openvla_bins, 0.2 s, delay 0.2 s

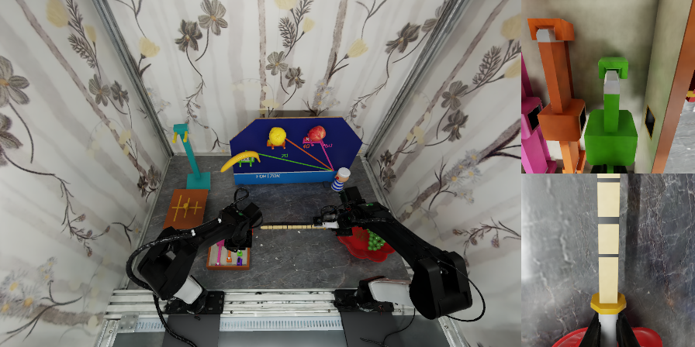R 290 220 877, -23 42 88, -2 -90 43, 14. L -86 297 863, -4 61 79, 100 2 3, 7. Camera 912, 1 -63 -78

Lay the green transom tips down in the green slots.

128 128 128 128 128 128 0 128 130 131 128 128 128 0
